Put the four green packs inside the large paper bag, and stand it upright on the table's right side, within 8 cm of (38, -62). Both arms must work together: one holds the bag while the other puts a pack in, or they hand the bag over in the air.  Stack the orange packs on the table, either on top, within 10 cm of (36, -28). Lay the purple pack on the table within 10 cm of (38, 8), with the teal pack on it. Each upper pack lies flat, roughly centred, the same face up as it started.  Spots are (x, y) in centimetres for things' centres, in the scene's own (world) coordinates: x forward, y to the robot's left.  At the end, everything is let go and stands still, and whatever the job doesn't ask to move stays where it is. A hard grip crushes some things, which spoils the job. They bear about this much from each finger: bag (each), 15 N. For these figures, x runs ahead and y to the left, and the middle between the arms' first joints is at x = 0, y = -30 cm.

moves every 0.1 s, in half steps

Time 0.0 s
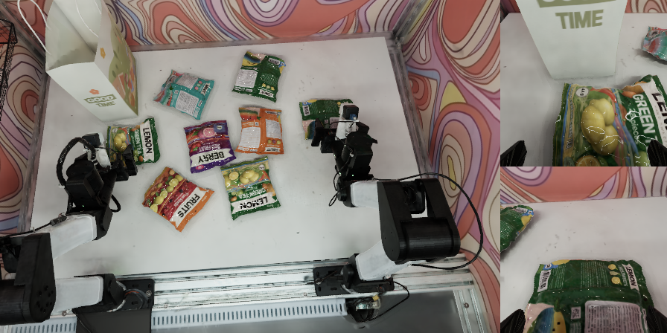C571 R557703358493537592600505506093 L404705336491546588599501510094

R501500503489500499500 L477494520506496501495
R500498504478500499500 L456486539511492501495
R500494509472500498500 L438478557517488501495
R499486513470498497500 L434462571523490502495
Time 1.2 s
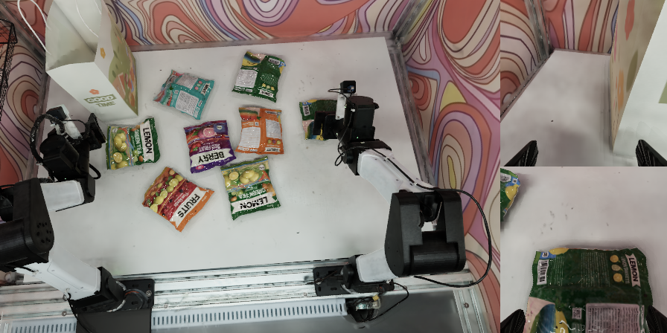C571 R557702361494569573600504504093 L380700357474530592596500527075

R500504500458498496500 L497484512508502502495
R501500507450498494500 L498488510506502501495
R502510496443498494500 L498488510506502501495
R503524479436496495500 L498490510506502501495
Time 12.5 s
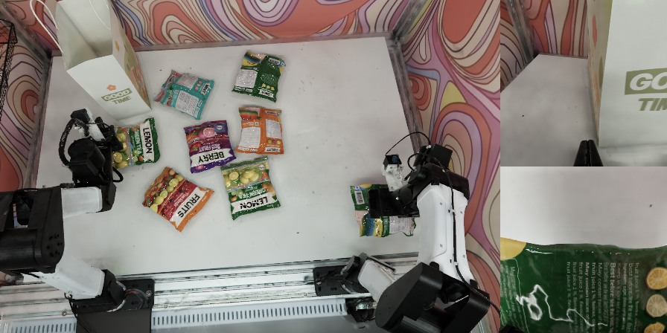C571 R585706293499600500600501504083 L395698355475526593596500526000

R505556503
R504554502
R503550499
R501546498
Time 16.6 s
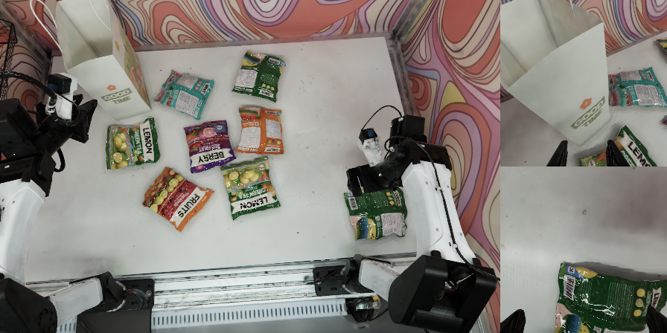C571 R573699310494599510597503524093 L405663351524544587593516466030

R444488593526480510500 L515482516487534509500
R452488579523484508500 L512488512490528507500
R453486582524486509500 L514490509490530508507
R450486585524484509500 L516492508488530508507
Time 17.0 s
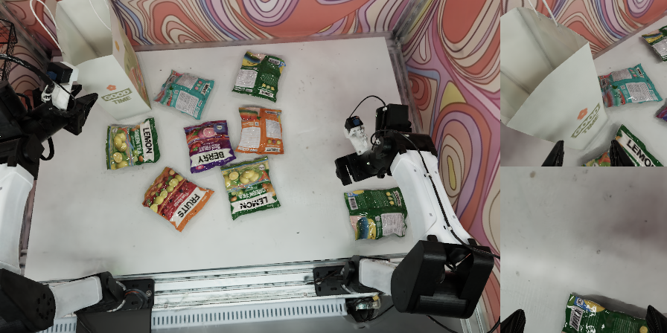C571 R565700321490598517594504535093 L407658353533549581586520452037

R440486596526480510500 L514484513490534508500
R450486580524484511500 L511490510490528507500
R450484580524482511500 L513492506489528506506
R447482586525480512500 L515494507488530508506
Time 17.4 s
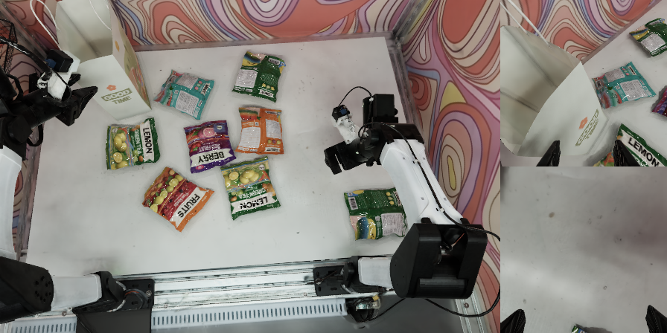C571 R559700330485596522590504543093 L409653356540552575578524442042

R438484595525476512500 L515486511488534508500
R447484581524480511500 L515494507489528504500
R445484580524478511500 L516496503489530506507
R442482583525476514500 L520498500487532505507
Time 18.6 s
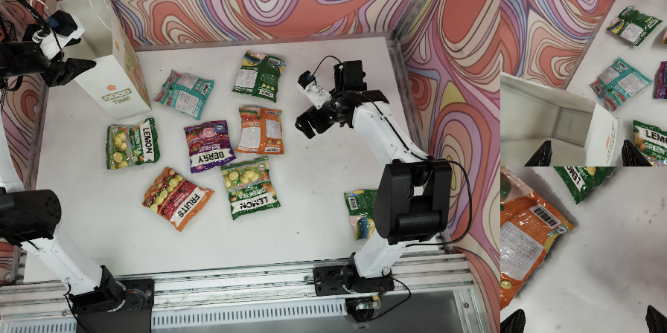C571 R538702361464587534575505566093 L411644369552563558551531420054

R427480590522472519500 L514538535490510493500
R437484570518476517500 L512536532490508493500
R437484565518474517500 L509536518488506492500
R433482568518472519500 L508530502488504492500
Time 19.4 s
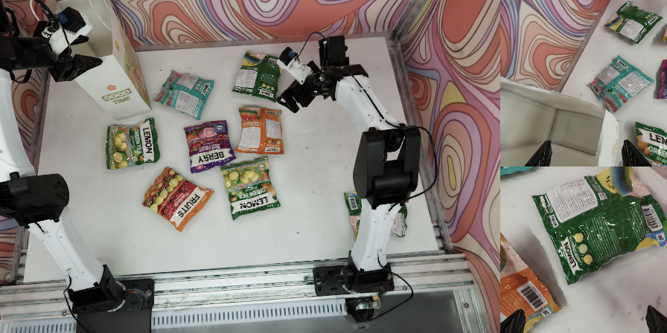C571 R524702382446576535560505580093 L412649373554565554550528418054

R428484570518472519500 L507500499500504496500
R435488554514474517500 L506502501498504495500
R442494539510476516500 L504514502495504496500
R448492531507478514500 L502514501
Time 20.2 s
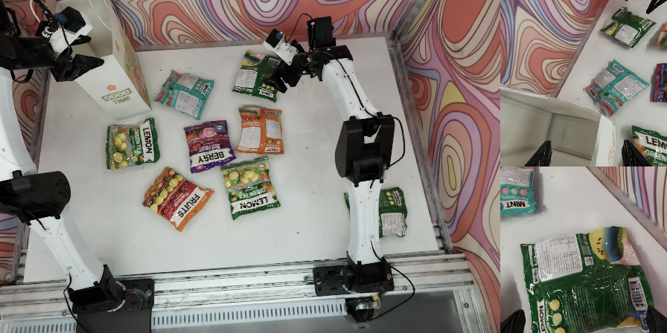C571 R513701398434567534547502588093 L413649373557564552548526416054

R465498508505486509500
R468498507503486508500
R467496509505486509500
R467496509503486508500
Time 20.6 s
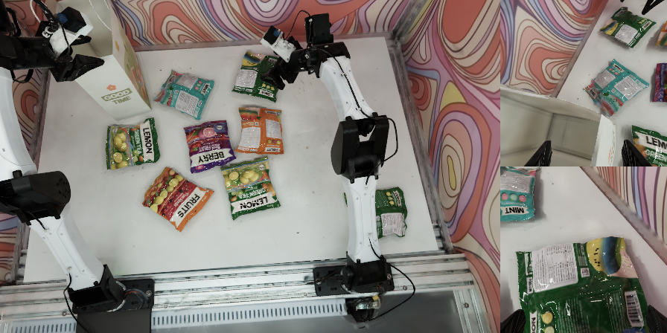C571 R511701400432565533544501590093 L413649373557564552548526416054

R471498502501488507500
R475498497501490507500
R478500490499492506500
R479500493499492506500
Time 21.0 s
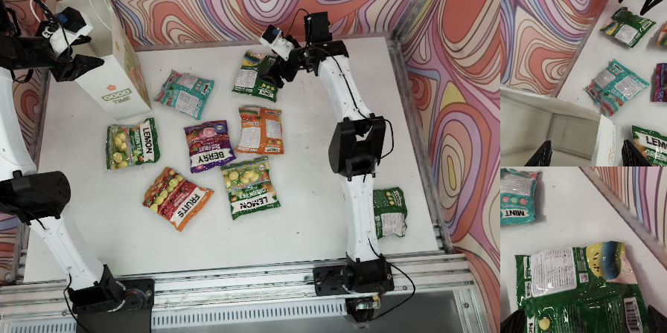C571 R510701401431564532543501590093 L413649373557564552548526416054

R479500493500492504500
R481498493500492504500
R482498496502494505500
R487498499
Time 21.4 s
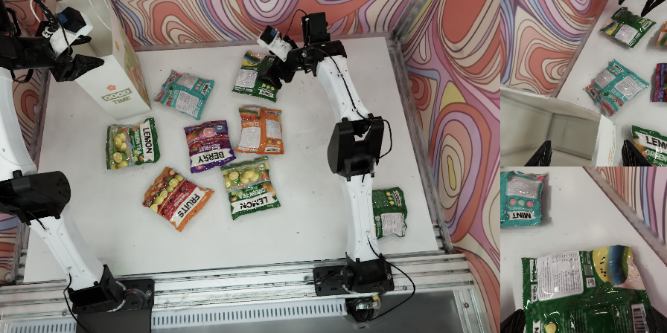C571 R508701400429563530540502591093 L413649373557564552548526416054

R496500500
hold
R502504501
R504500502
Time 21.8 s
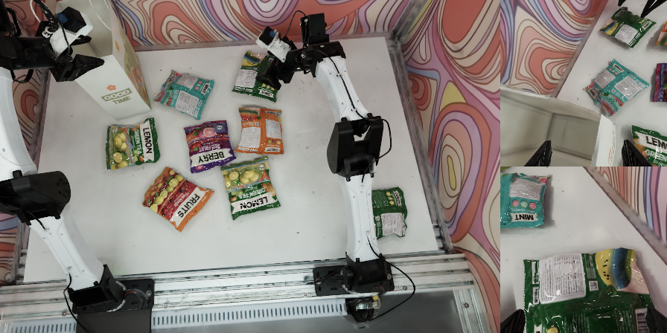C571 R508702400428563529540503592093 L413649373557564552548526416054

R503498503
R503492503
R503494503
R503494503
R503494503
R501494503
R487504509503500499500 L499516502496498500500
R470516517504498500500 L499530502492498498500
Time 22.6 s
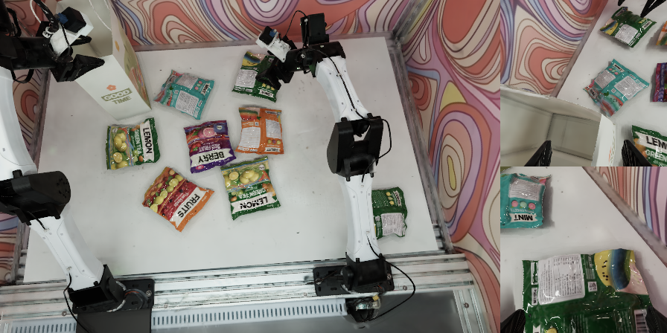C571 R507701401427562530539501592093 L413650373557564551548524416054

R468538516 L500542500487498499495
R471566506495498497500 L498536499489498499495
R479580497490500498500 L498528499492498498495
R488576501491502496500 L498534499489498499495
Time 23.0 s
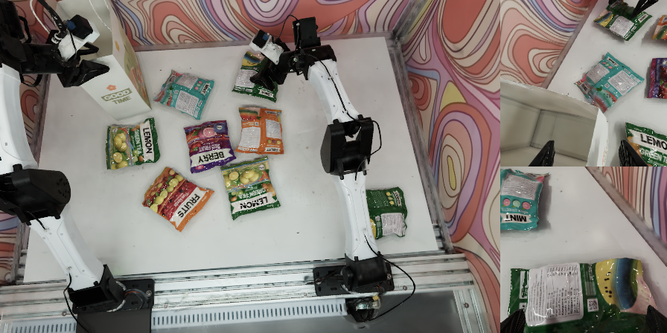C571 R503707402427561529537501593093 L413658373558567547549518414048

R492560503495502497500 L499526497492498498495
R491552505 L498514499496498500495
R491542505 L498510499496498500495
R493534501 L498498499499498502495
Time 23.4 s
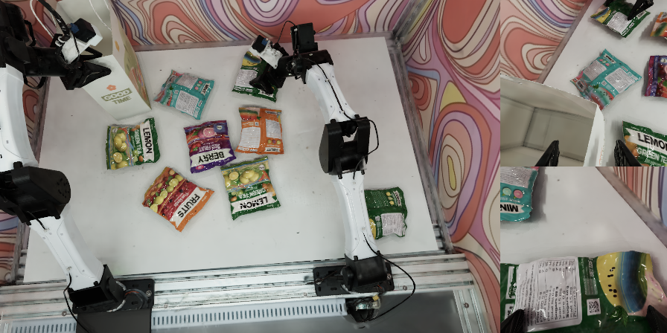C571 R503712403427562529537501593093 L413661373558567545549515414042

R494528499 L498498499499498502495
R496524500 L498498499499498502495
R496526498 L498496499499498502495
R497524497495504497500 L498496499499498502495
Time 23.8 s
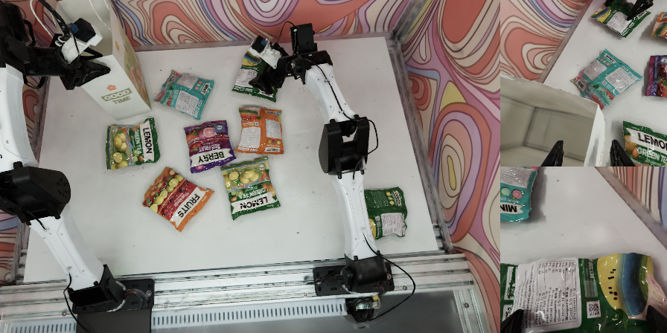C571 R502712403426561529537501593093 L413660373558568545549515414036

R497524497495504497500 L498496499500500500495
R497524497495502497500 L499500497498500499495
R498512499497502497495 L499504497496500498495
R500508500499502497495 L501504498496500498495
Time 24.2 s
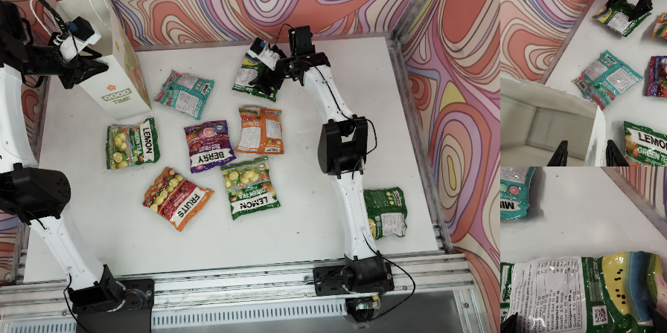C571 R501714403427562529538501592090 L413659373558568546549516414029

R503506499498502499495 L500504500498500499495
R503504499 L500502500498500499495
R503504497 L500500500498500499495
R503502497 L500500500500500500495
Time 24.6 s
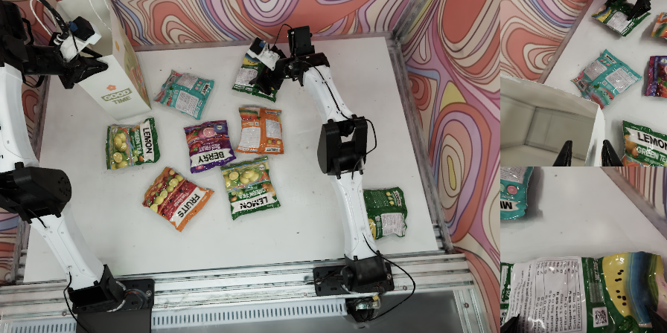C571 R501715403427562530538501592087 L413659373558568545549515414022

R503502497 L500500500500500500495
R503500497 L501500498500500500495
R503500497498500499495 L501500498500500500495
R503500497498500499495 L500500500500500500495
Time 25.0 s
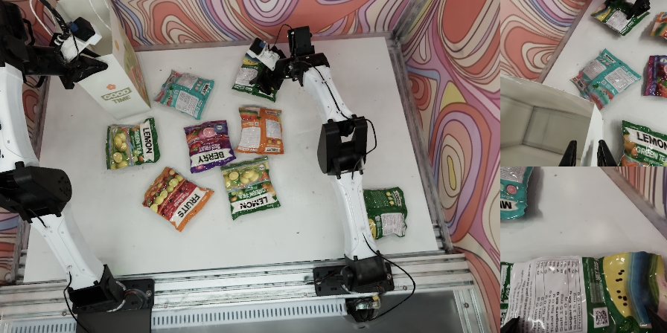C571 R501715403427562530538501592084 L413660373558568545549514414015

R503498497498500499495 L500496500502500501495
R503498497 L500494500502500501495
R503498497 L500494500502500501495
R503496499 L500494500502500501495
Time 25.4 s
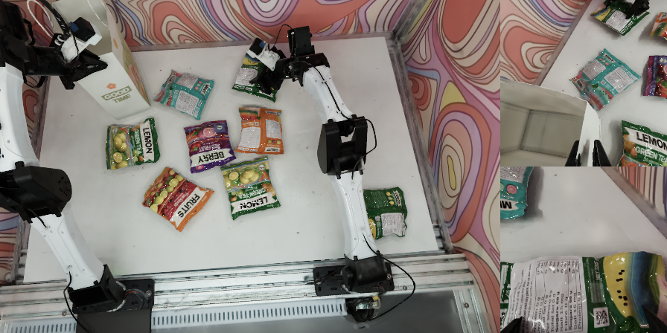C571 R501715403427562530538501592082 L413660373558568545549514414009

R503496499498500499495 L500494500502500501495
R501494498498500499495 L500494500502500501495
R506464496502500501495 L497494501504500502495
R510436498506500501495 L497494501504502502495
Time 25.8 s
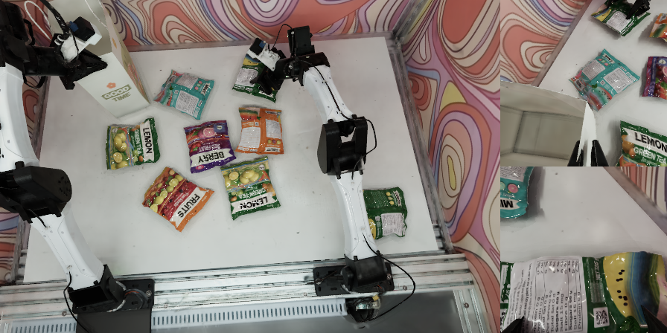C571 R502715402428563529539502592079 L413660373558568544550513414007

R511422496508500502495 L499496502504502502495
R511396494512498503508 L500494500504502502508
R514370498518498504500 L502496501502502501496
R514356504523498506500 L500496500
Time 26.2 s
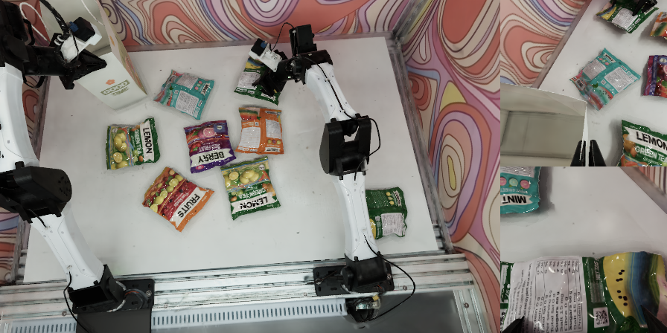C571 R504712399429566525539508592079 L413660373558568545549515414003

R517356486525498507500
R522368462525496507500 L500504500498500499508
R522382448525496507500 L501508498
R519392454532496508500 L501508498
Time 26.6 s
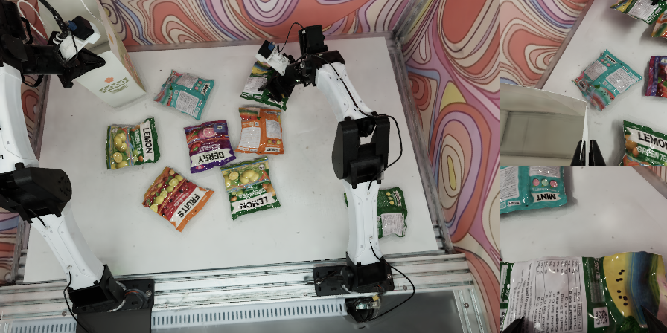C571 R508704387430568523540511591079 L413659373558568546549516414003

R518402457535494510500 L500508500
R517416455533494509500 L500508500
R511420476533494509500 L502508501
R509422476533494511500 L502506501
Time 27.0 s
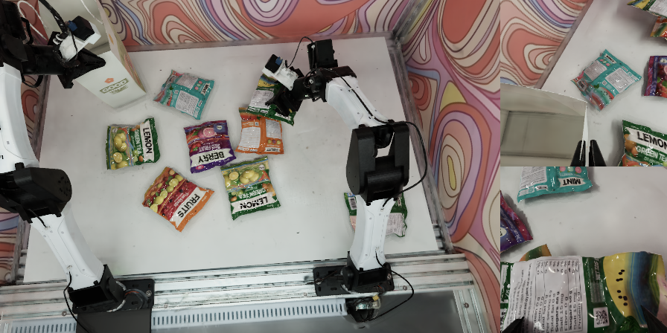C571 R513703376431568523540511591079 L413659373558568545549516414003

R510424469533494511500 L502506501
R515428449529494509500 L499506502
R508424468531494510500 L499506502
R508424473533494511500 L500506500
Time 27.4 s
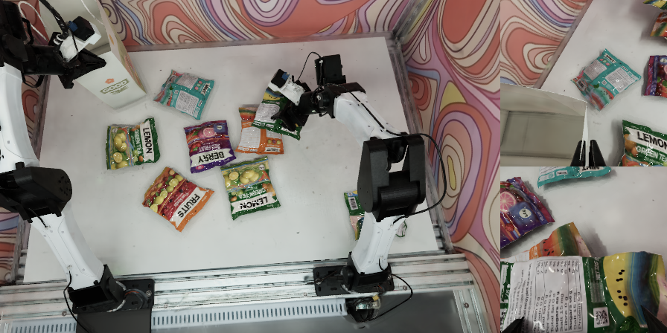C571 R516702364431569523541511591079 L413659373558568545549515414003

R511430467530494512500
R515438448526494510500
R510436465526494510500 L500494500
R507434466528492511500 L500492500
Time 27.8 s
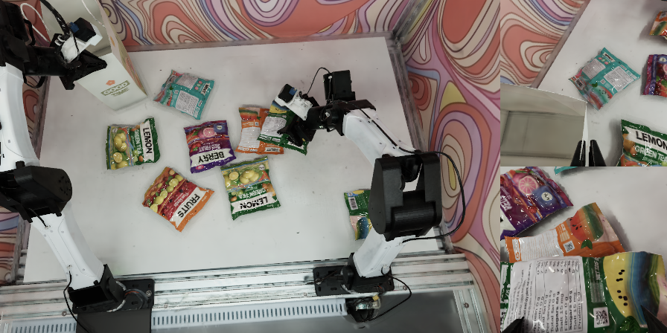C571 R520701353432569524541510590079 L413661373558569544549514414004

R507438461527492513500 L500492500
R513446444525492512500 L500492500
R507446461525492512500 L500492500
R506444463525492512500 L502492501
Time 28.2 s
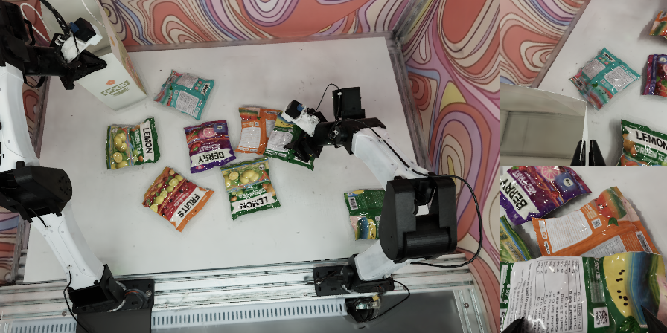C571 R524701342431569524541510591079 L413661373558569544549514414004

R508448460525492512500 L502492501
R512454441524492511500 L500492500
R506452459524492511500 L500494500
R506454459524492511500 L500494500
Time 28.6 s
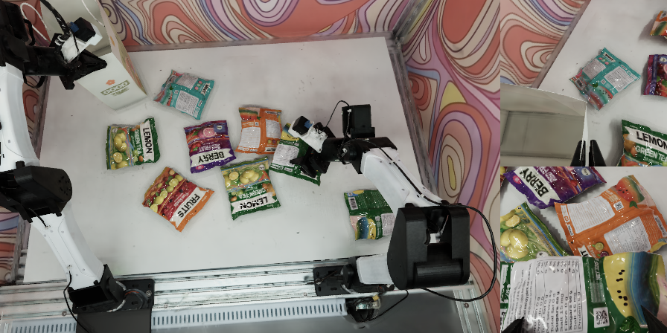C571 R527700333431568525542509591079 L413660373558568544549514414004

R508458451522492510500 L500494500
R513464433520492509500 L500494500
R507462452519492511500 L501494498
R507464452519492511500 L501494498
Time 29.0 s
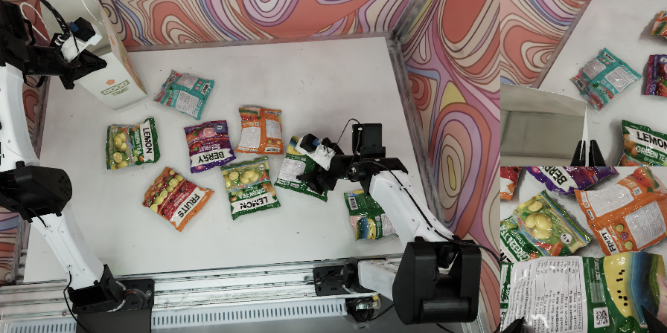C571 R531699321431567527542507591079 L413660373558568544549514414004

R508470444517492510500 L501494498
R513472429515492509500 L501494498
R506468445515490509500 L501494498
R506474445515490509500 L500494500
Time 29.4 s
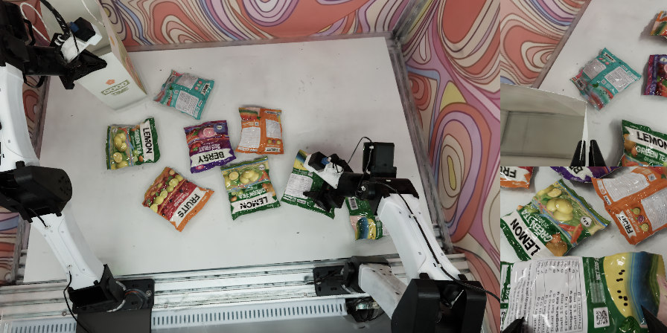C571 R535698311431567528542505591079 L413660373558568544549514414004

R506482439514490509500 L500494500
R511486424513490510500 L501496498
R504482444513490510500
R491506463513490510500 L501504498
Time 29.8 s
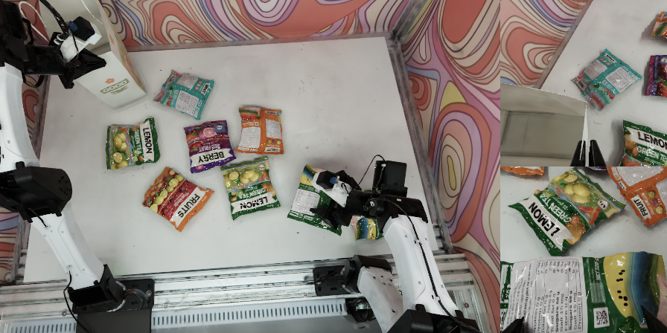C571 R539699301431567529543504590079 L413660373558568545549515414004

R484528477513488510500
R484530488514490509500
R485520508518492508500
R484510526523494508500
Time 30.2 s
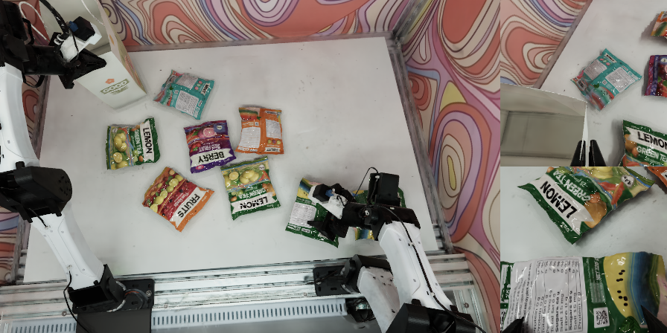C571 R538708295430567525541508591079 L413660373558568545549515414004

R486510531523496508500
R485504528523494508500
R484498530521496507500
R487488529521496507500
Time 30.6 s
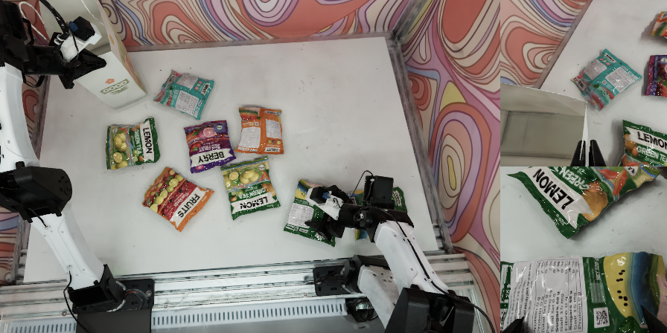C571 R537713295430567526540507591079 L413660373558568545549515414004

R487488527521496507500
R489490524518496508500
R488494521516496508500
R488496521514496509500
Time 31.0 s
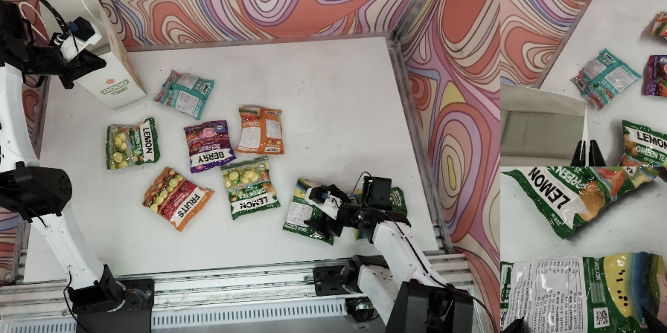C571 R537715297430565528540504591079 L413660373558568545549515414004

R490496517513496506500
R491494514511496505500
R492492512511496505500
R494494508507498503500
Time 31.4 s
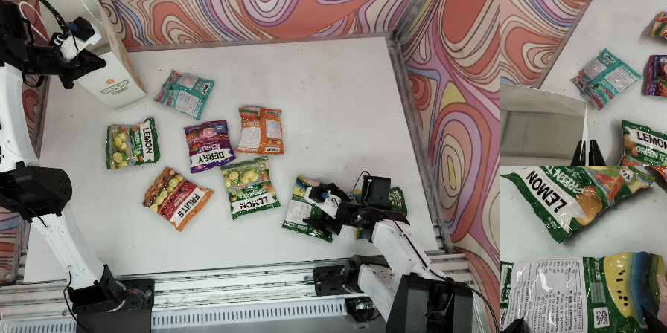C571 R536715298428564529540503592079 L413660373558568545549515414004

R495494506507498503500
R495494506507498503500
R496494505505498503500
R496494505
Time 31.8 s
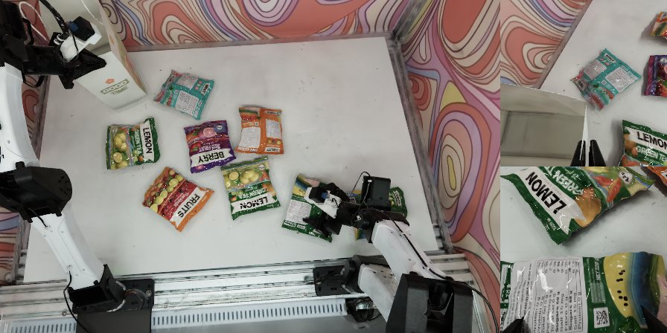C571 R536715298428563529539502592079 L413660373558568545549515414004

R497494503
R497494503
R498494504
R498494504
R498494504
R498494504
R498494504
R499494502
R498494504
R498496504
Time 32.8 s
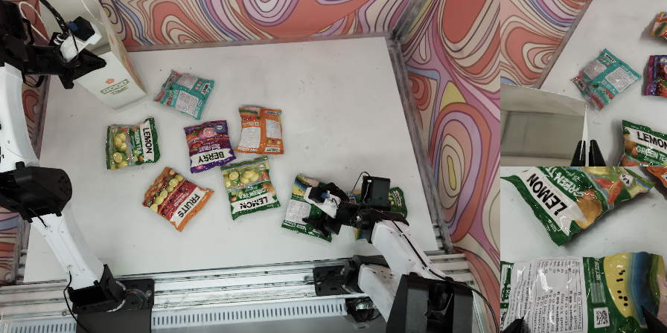C571 R536715298428562529539502592079 L413660373558568545549515414004

R499496502
hold
L510478483504506500500
L520454465510510502500
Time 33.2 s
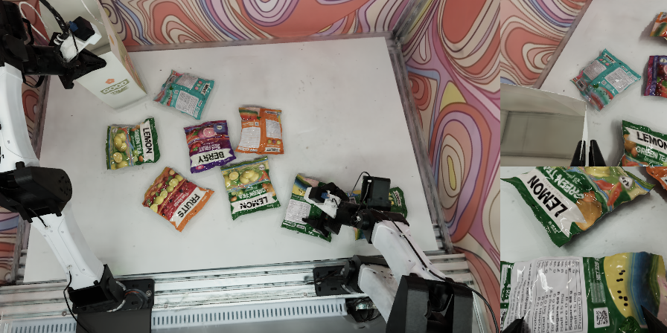C571 R535714298427562530539501592079 L413659373558568545549515414004

L518456466508510502500
R499500502500500500514 L525438456514514504500
R499500502500500500514 L532430451515518505500
R501500503500500500509 L527446460512516503500
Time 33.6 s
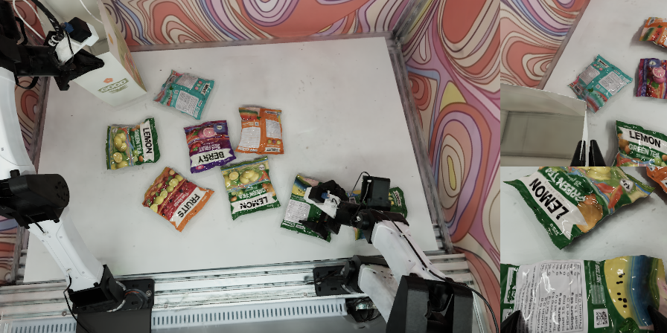C571 R535714298427561529538501592093 L416652368560567545544519412004

R504502502 L536444451512516503500
R504504502 L541446440510518502500
R504504502 L540456443507516503500
R512480497 L549466437504516502500
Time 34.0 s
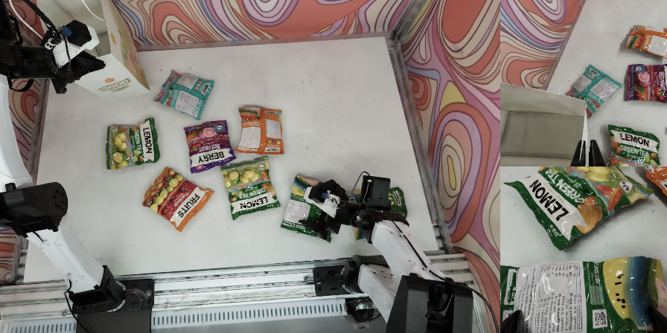C571 R535714298426561529538501592093 L421644361562565544538524411004

R523456493 L555484433497516501500
R526448488 L554498437496514500500
R524442478 L555496438497514501500
R516442466490494502500 L556494436499512502500
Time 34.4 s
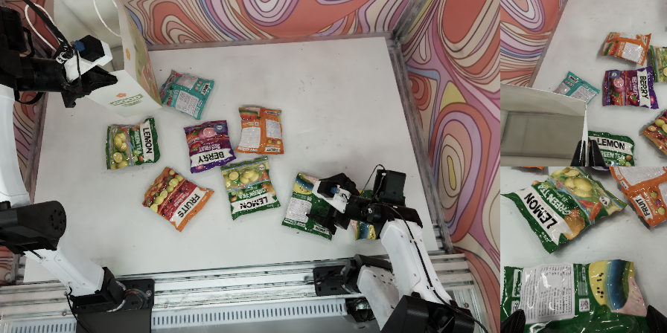C571 R540704301429561534540496591093 L430644350565567536531519407004

R514446465490494502500 L551494442499512502500
R506436477490490502500 L551494442499512502500
R500432487490488502500 L550498444499510502500
R497428497492488503500 L548504443495510502500
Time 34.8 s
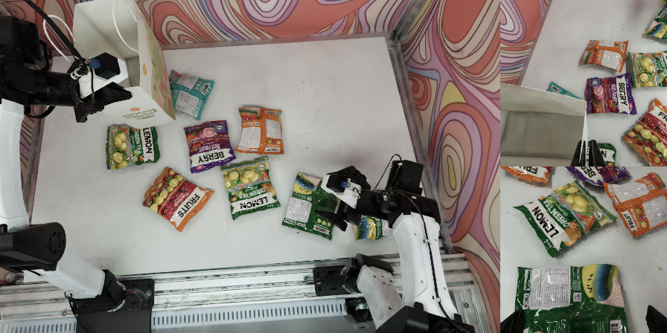C571 R543692302429562533537494593093 L439642340568567530524518405004

R493430506492488503500 L549504441495508502500
R489436510490486502500 L548502445497508503500
R485432517492486503500 L547506440494506504500
R487456505492490503500 L529504461496504505500
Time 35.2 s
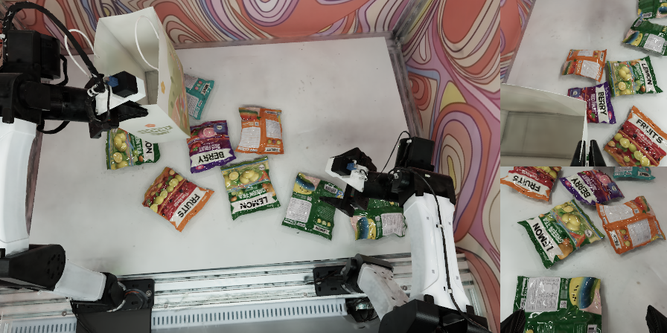C571 R542680308427562529532493594093 L448641330571567523518515403004

R486456507493490501500 L528506462496502505500
R484452510491490500500 L530510459495502506500
R484434526494488499500 L538514447493504506500
R489456515493492501500 L529508461497504505500
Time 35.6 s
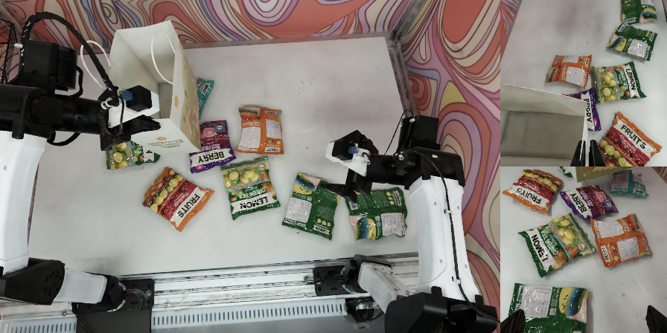C571 R540670313426562527527490596093 L455641322572567518513512402004

R481462509491496500495 L528506462497502505500
R470460508489496499495 L531510462497502507500
R460444519492498498500 L541516450492504507500
R475462515492502498500 L528512464495502506500
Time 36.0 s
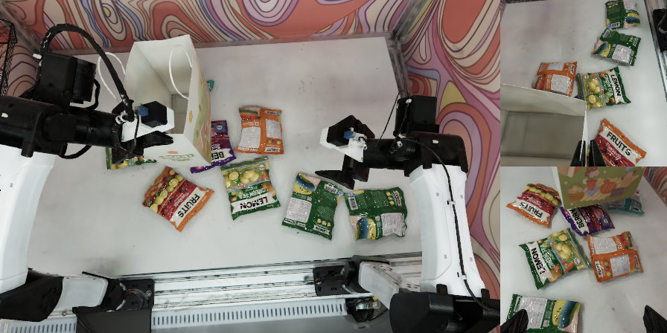C571 R535660317424561525522488597089 L462641315573568512508509401004

R475470515490506498495 L525510465497500505500
R470470521489506495495 L528512462497502505500
R457454531494506495495 L540514452495504506500
R471468524494508495500 L529510467497502505500
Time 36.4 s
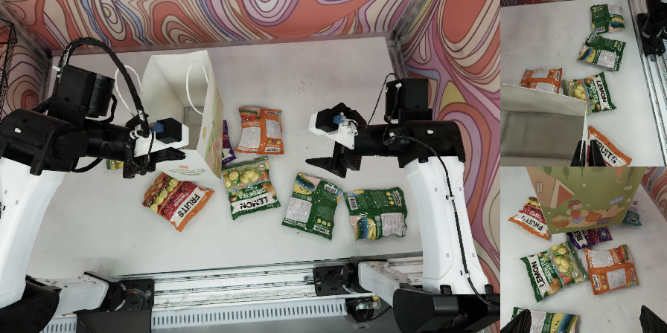C571 R528652320424561523521489597083 L468641307573568506503506400004

R473470525494510493495 L528510469497500505500
R470468532494512493495 L529512465497500505500
R456454539499510493495 L541512455497502507500
R472472531498510495495 L530510468
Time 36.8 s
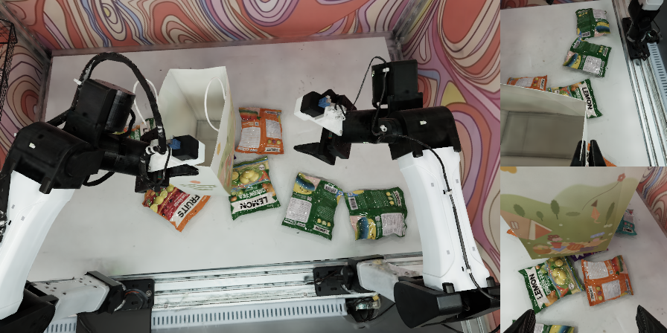C571 R521645323425561524522489597076 L475641299573569501498503400004

R473472534498512495495 L528510473500500504500
R470468537499512493495 L531512470497500505500
R454454543502510492495 L541514459497502505500
R470470532499510493495 L531510470
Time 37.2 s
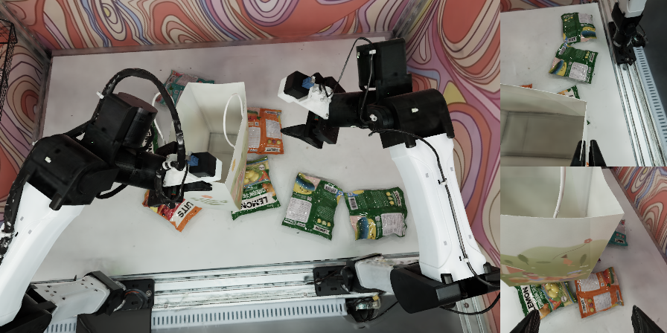C571 R514636328425561527523486596069 L481641291572569495493500400004

R469476530496510494495 L529510471500498504500
R462480529494508493495 L535508468500498504500
R450472532497504492495 L543510460498500504500
R439480527497498492495 L531510475
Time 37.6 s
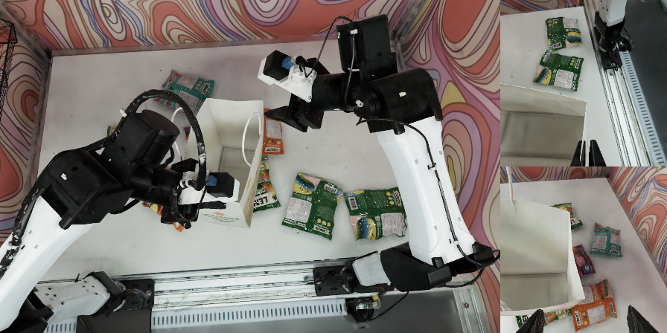C571 R506629332425561527522484596062 L488641283571569489488497401004

R433492520497494492495 L512510499503494503500
R443504513495494491495 L500510513505492503500
R442514506495488491495 L497508516507492503500
R446520506497486492500 L498508514507494503500
